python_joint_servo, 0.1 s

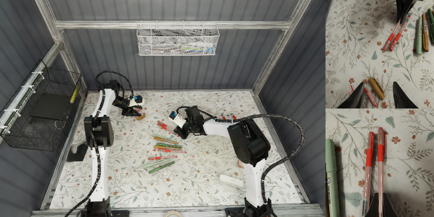R joints 27 122 75 -5 -18 -23, 429 -21 14, 36 55 -75, 83 -55 -1, 8. L joints 1 150 142 -80 49 98, 510 183 91, 4 -74 -67, -98 9 -16, 46. Camera -134 61 877, 64 -1 -77, -2 -100 -1
right.servo_j([0.464, 2.128, 1.305, -0.095, -0.322, -0.398])
right.gripper.move(0.008)
left.servo_j([0.014, 2.610, 2.487, -1.389, 0.857, 1.716])
left.gripper.move(0.046)

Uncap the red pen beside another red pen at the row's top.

right.servo_j([0.461, 2.066, 1.295, -0.135, -0.302, -0.396])
right.gripper.move(0.004)
left.servo_j([-0.021, 2.508, 2.274, -1.262, 0.863, 1.710])
